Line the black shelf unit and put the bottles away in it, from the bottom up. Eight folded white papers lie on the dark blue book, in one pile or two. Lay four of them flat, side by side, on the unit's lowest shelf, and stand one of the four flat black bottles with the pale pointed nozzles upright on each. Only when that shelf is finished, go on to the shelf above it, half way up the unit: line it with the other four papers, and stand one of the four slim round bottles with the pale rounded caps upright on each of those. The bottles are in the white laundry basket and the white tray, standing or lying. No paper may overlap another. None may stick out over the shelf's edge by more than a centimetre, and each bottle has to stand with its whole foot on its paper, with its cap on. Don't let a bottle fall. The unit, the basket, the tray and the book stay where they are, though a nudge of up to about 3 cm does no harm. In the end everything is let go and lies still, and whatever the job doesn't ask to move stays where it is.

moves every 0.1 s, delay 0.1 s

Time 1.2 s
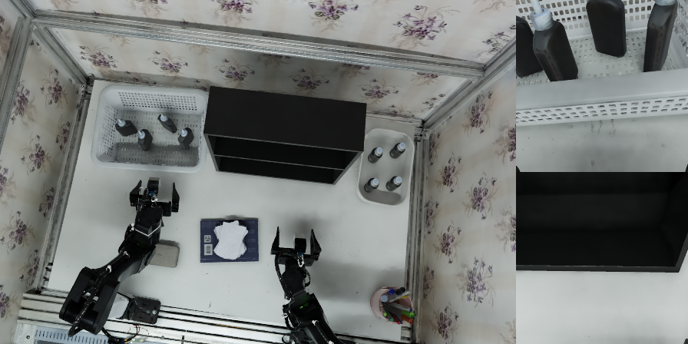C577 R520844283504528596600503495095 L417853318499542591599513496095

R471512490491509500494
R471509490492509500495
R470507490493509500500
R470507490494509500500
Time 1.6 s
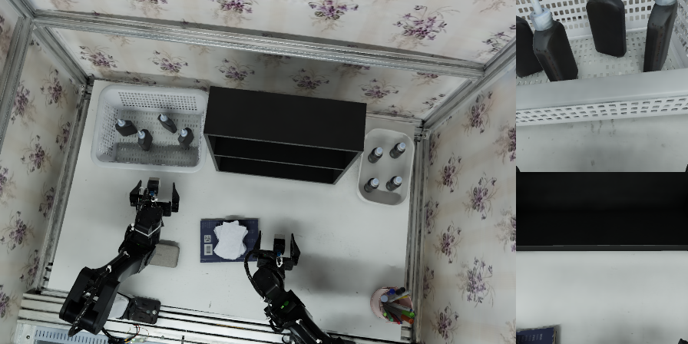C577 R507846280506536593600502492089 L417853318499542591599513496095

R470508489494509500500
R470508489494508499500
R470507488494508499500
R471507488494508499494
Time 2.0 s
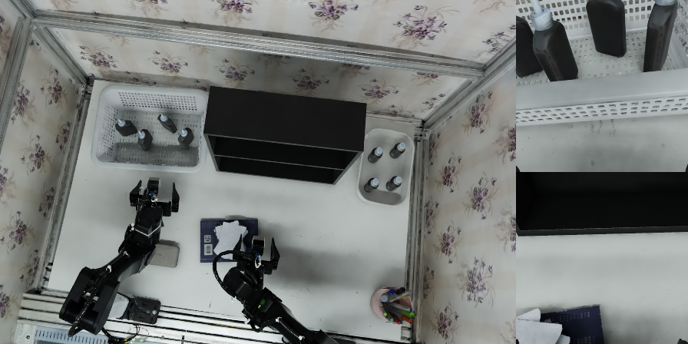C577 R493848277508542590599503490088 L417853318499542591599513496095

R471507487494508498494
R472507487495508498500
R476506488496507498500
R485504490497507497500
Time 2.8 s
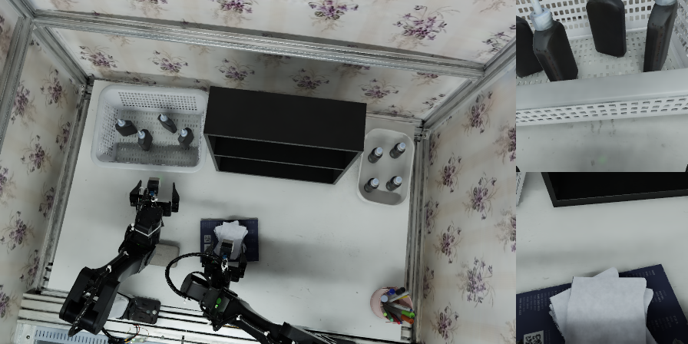C577 R472850271513552584598504483083 L417853318499542591599513496095

R498503494498504496500
R501505496499503496500
R503506497500503496500
R503509498500502496500
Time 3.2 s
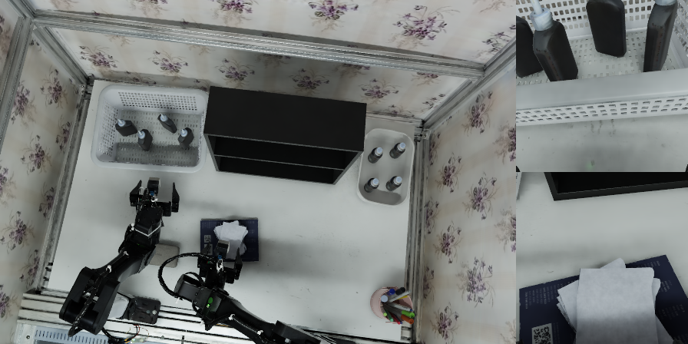C577 R470851270515554583598503480083 L417853318499542591599513496095

R502510498501502497500
R501507498501501497500
R501504499
R501502499
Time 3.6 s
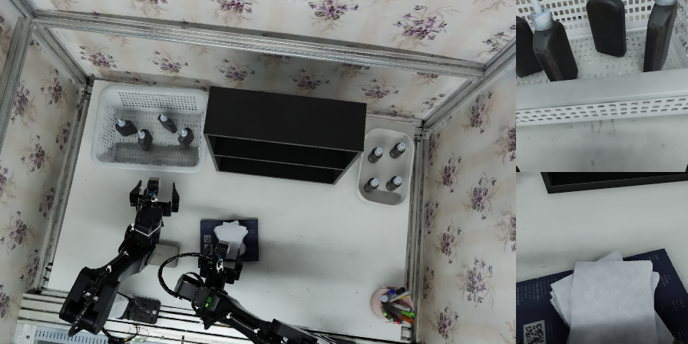C577 R470854270517555582598501479083 L417853318499542591599513496095

R501502499
R501502499
R502502499
R502501500
R502499500
R502498500
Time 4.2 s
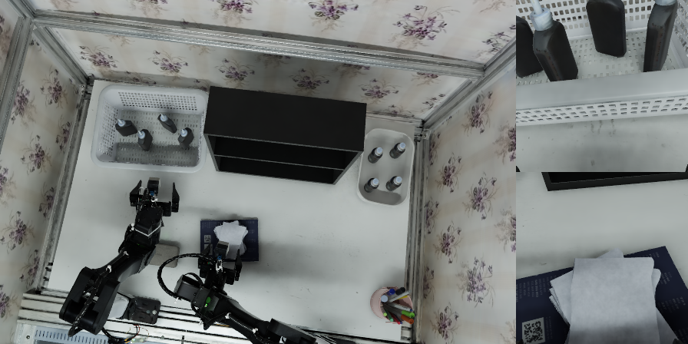C577 R470855270517554582598501479083 L417853318499542591599513496095

R501499500
hold
hold
hold
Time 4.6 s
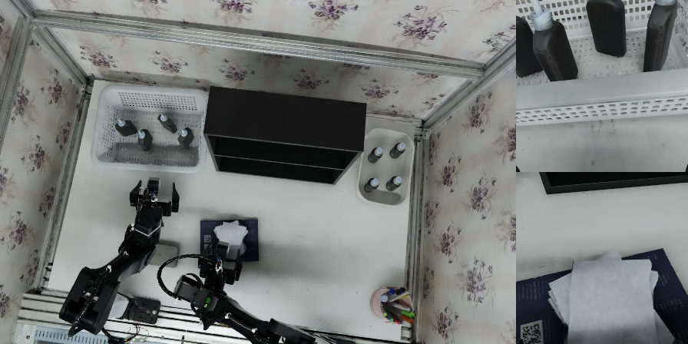C577 R470855270518553583598500478083 L417853318499542591599513496095

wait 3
R500502502
R501505504500501501500
R502508504
R502510504500502501500
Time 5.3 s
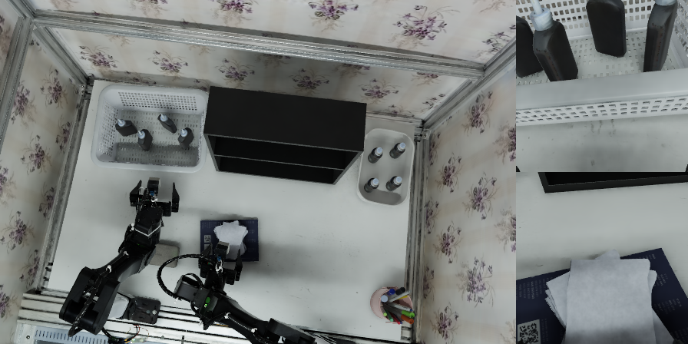C577 R471855270519553583598499478083 L417853318499542591599513496095

R502511504
R502510503
R502509503
R503510503
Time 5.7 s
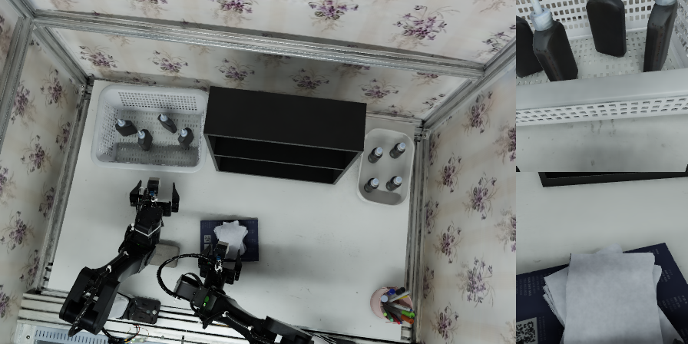C577 R470858270519553582598499478083 L417853318499542591599513496095

R503509502
R505508502
R505506501
R505505501
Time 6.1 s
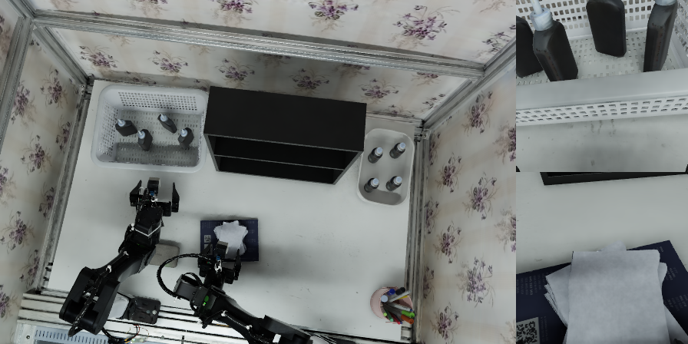C577 R470859270519553583598500478083 L417853318499542591599513496095

R505505501
R505505501
R505504501
R503502501
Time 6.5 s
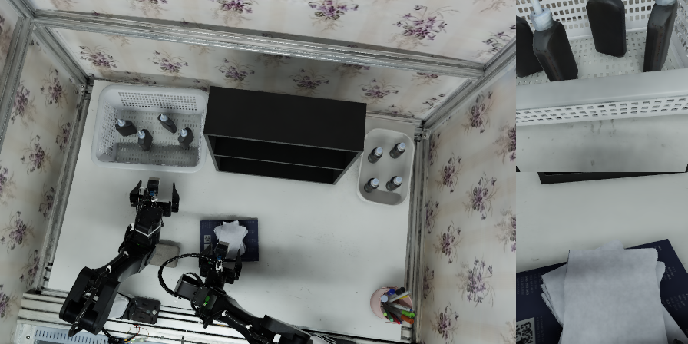C577 R471860270519553582597500477083 L417853318499542591599513496095

hold
hold
hold
hold
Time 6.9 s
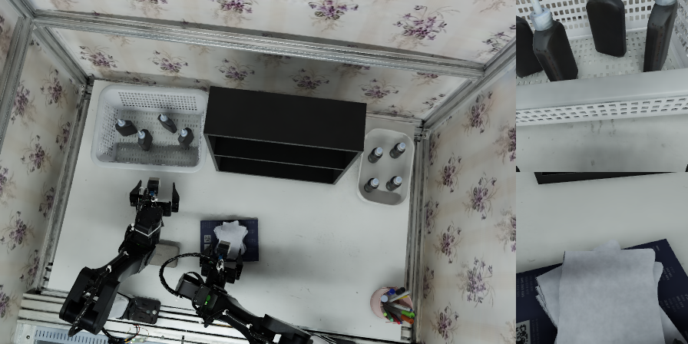C577 R471860271519553582597500477083 L417853318499542591599513496095

hold
R500500500500500499495
R500500500500500499495
R500500500500500499495
R500500500500500499495
R500500500500500499495
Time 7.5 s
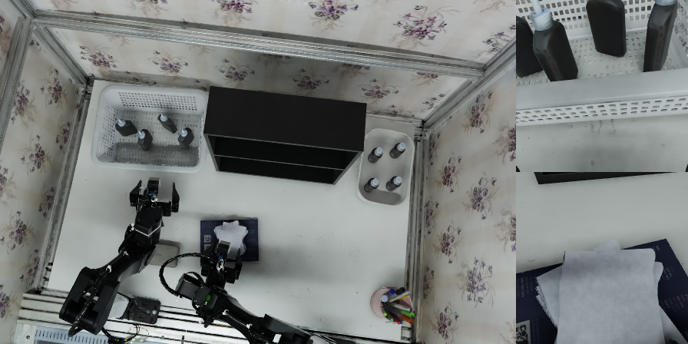C577 R471860271519553582597500477077 L417853318499542591599513496095

R500500500500500499495
R500500500500500499495
R500500500500500500495
R499499500500500500495
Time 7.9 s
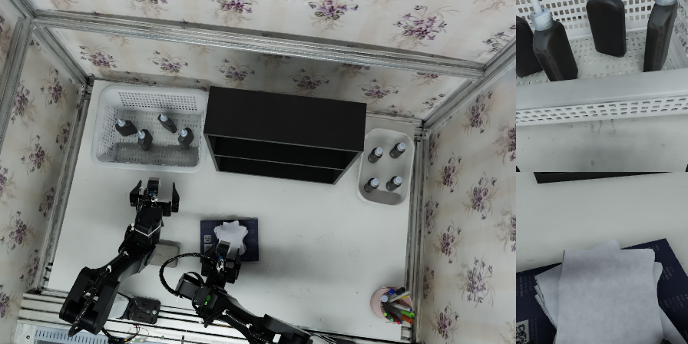C577 R471860271520553582597500477069 L417853318499542591599513496095

R499499500500500500495
R499499500500500500495
R499499500500500500495
R498499500500500501495
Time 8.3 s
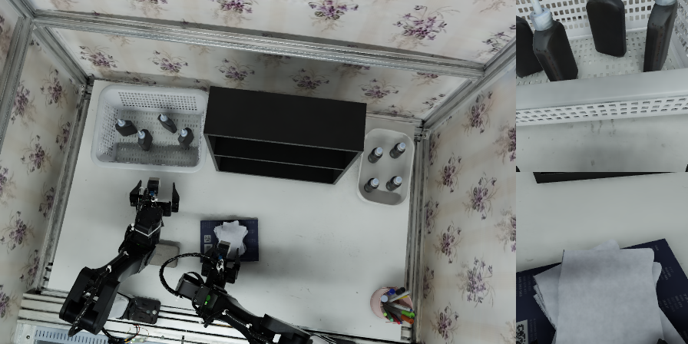C577 R471860271520553582597499477066 L417853318499542591599513496095

R498491501501500503509
R497483502502500505500
R497475505502498508500
R497466507503497511500
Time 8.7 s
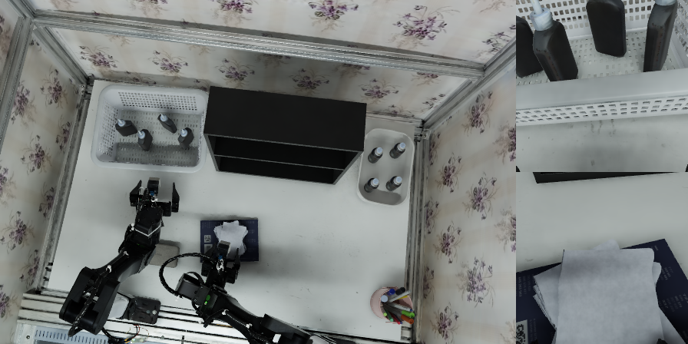C577 R471860271520553582597499477065 L417853318499542591599513496095

R510465512502496511500
R522471514500495509500
R531483516499494505500
R530489516498493503500
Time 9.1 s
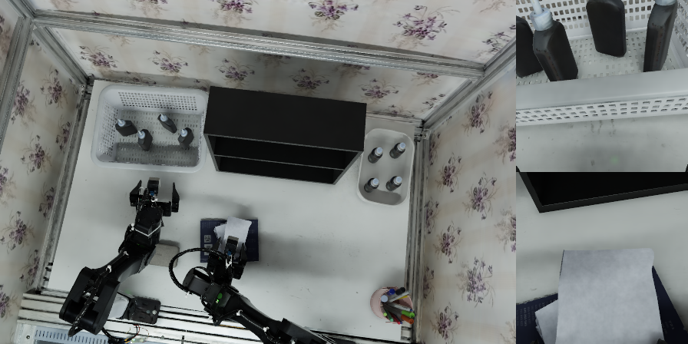C577 R477852275517552584597507476066 L417853318499542591599513496095

R526492516499492503500
R525492516500492503500
R525492516501492503500
R524492517501491503500
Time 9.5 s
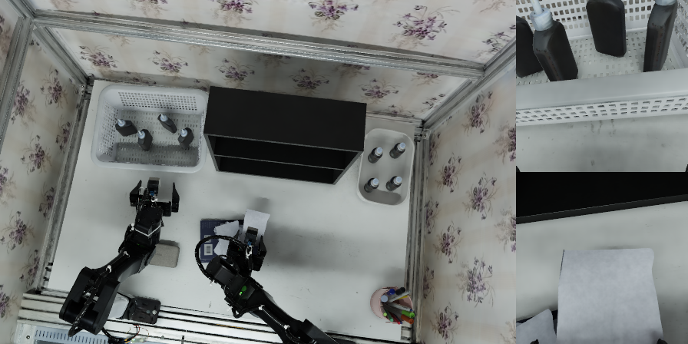C577 R491852280517554582597504477066 L417853318499542591599513496095

R524491518502491503500
R523491518503491504500
R523491518503490503500
R523490518504490503500
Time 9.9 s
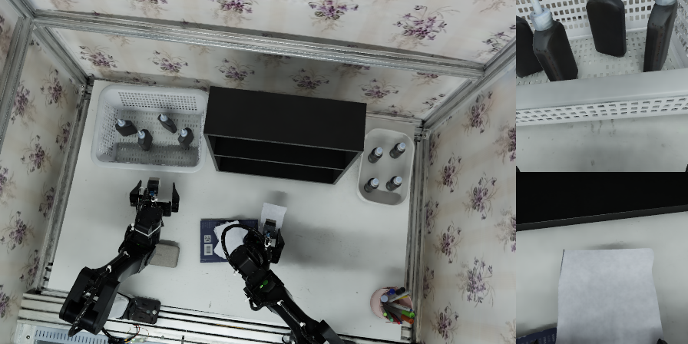C577 R504853285518556581597502477066 L417853318499542591599513496095

R523489518505490503500
R522489518505489503500
R522488519506489503500
R521487520507489503500
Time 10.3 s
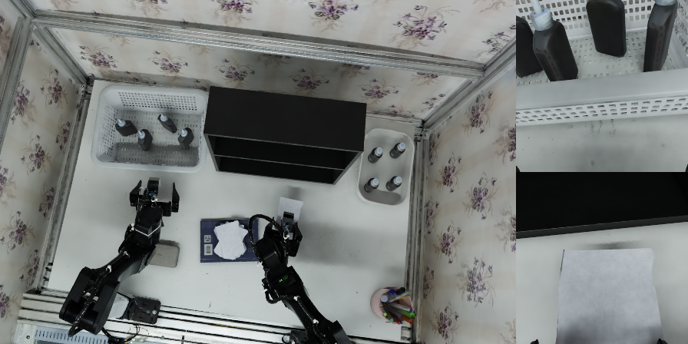C577 R517854290517557581598500479066 L417853318499542591599513496095

R521489520507489502500
R521490520507488501500
R521493520506488501500
R518497518505489500500
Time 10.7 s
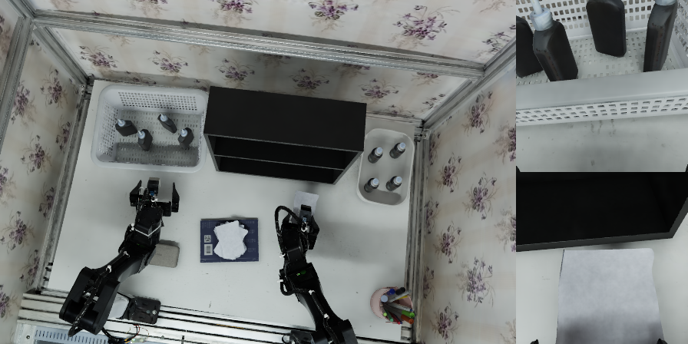C577 R529855296516556581598500480066 L417853318499542591599513496095

R509499515504490500500
R503500515504490500500
R499497516504490501500
R500494518505491501500
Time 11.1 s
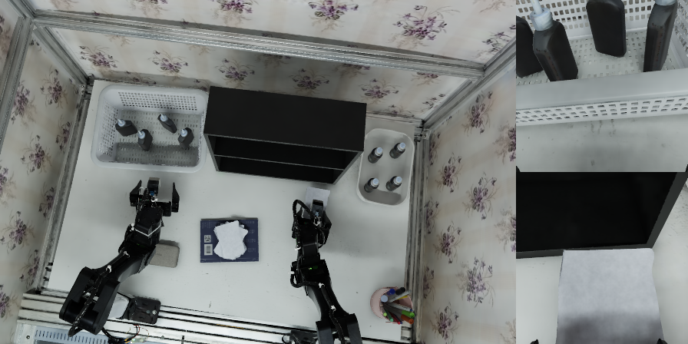C577 R537858299516557580598498482066 L417853318499542591599513496095

R500490519507492501500
R496486519508492502500
R493485519508493502500
R492485519508493502500
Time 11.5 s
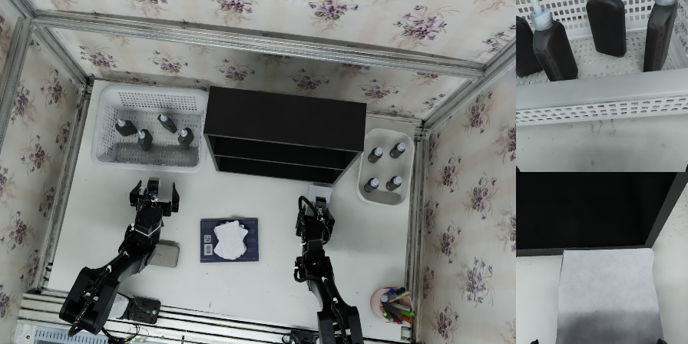C577 R540860301515559580599496484066 L417853318499542591599513496095

R492486519508494502500
R492487518507494502500
R492487518507495502500
R492485515507495502500
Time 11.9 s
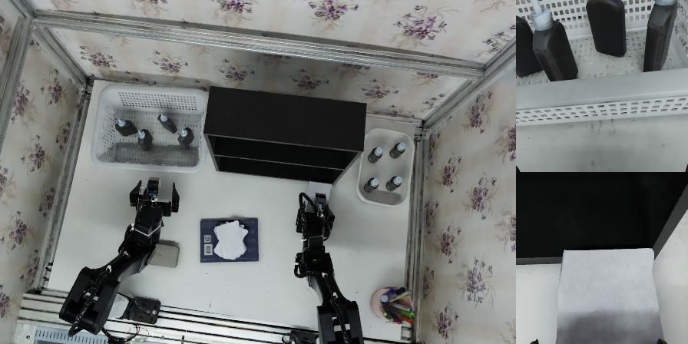C577 R540861304514558580599496485066 L417853318499542591599513496095

R493485512507495502500
R493485510507495502500
R493486509507495502500
R492486509507495502500
R492486509507495502500
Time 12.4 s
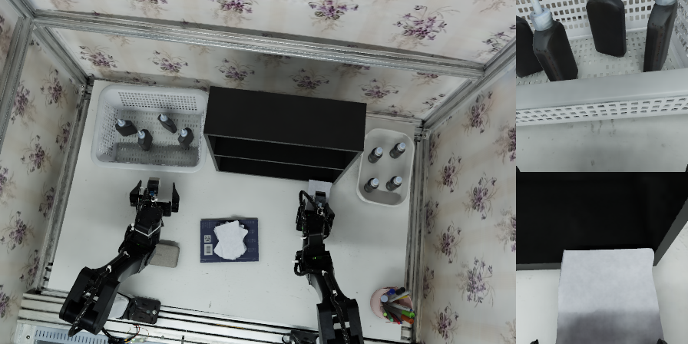C577 R540861305514558580599497485066 L417853318499542591599513496095

R493487508506495502500
R495490506505497502500
R497493504503498501500
R499495502
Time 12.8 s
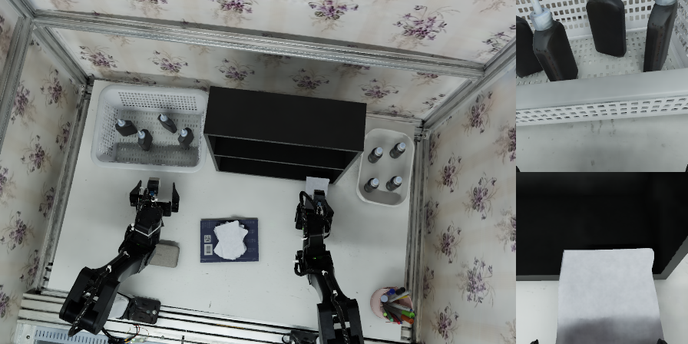C577 R538858307510554583599499489066 L417853318499542591599513496095

R500497500
R501498500
R501498500
R501498500
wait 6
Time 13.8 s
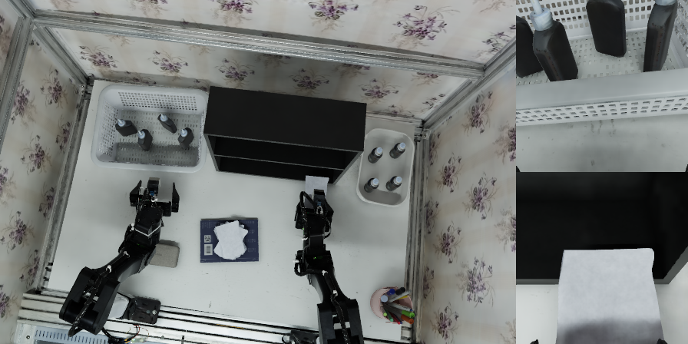C577 R538857308509553584600500490066 L417853318499542591599513496095

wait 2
R500502499
R500502499
R500503505
R501503511
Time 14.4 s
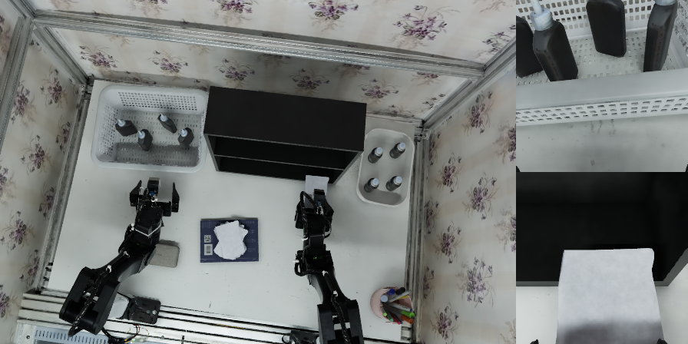C577 R538857308509553584599500490066 L417853318499542591599513496095

R502506520
R503515525
R503525526496499500500
R503527526495499500500
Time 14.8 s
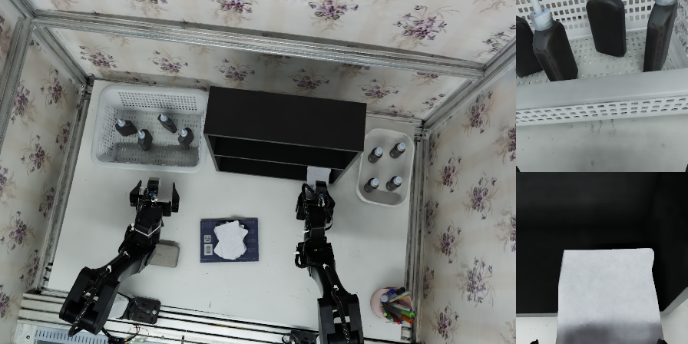C577 R538854314510550586599501489066 L417853318499542591599513496095

R503524527496499500500
R502521526497499499500
R500520517496499499500
R500522512496499500500
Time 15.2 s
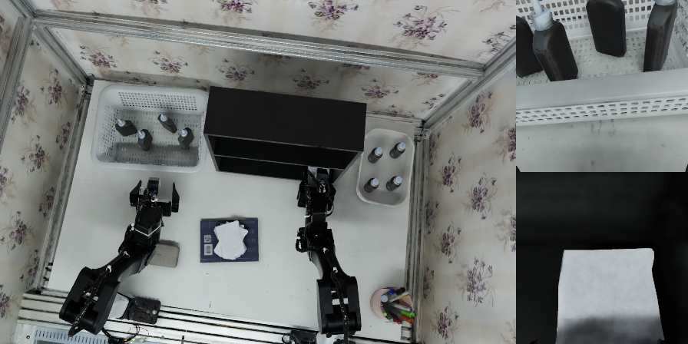C577 R540857325510551586599501488066 L417853318499542591599513496095

R500522510496499500500
R500522511496499500500
R500522509496499500500
R499521506496499500500
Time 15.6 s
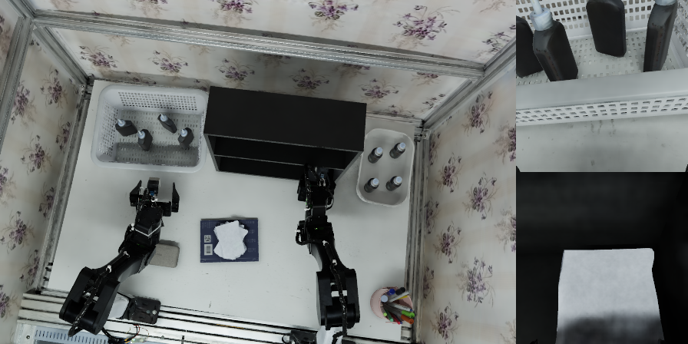C577 R540859330510551586599501488066 L417853318499542591599513496095

R499522504496499500500
R499525503496499499500
R499526503496499499500
R500525502496499500500
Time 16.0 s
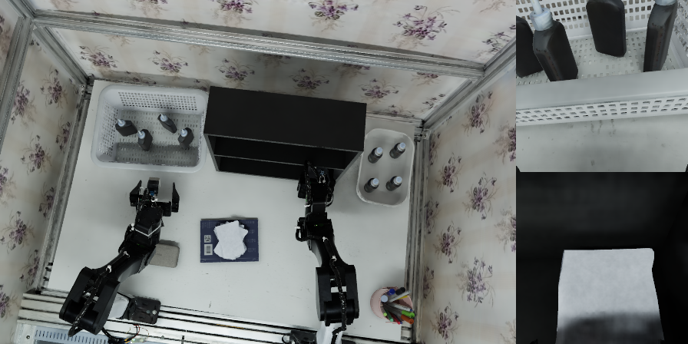C577 R540860332510551585599500488066 L417853318499542591599513496095

R500520502497499500500
R499516501
R498515500
R498516500
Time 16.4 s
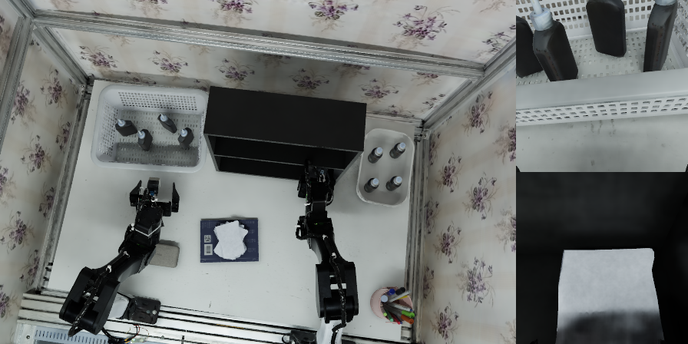C577 R541862332510552585599500488066 L417853318499542591599513496095

R498516499
R498516499
R498513499
R499507500
hold
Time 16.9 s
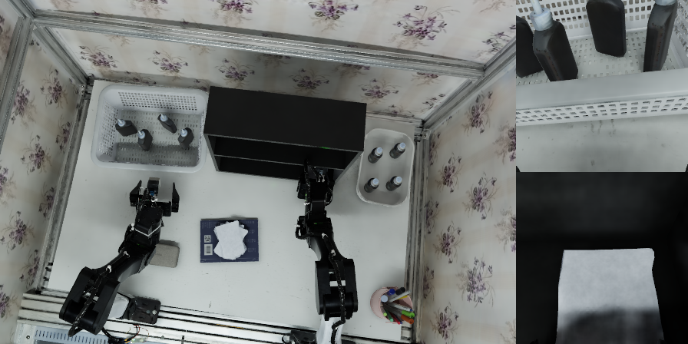C577 R541866332510554583599500488066 L417853318499542591599513496095

hold
hold
hold
hold
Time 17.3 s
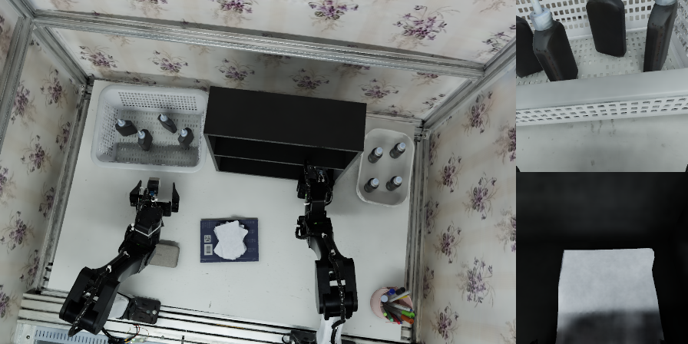C577 R541866332510553584599500489066 L417853318499542591599513496095

hold
R500501499500500500514
R500501499500500500508
hold
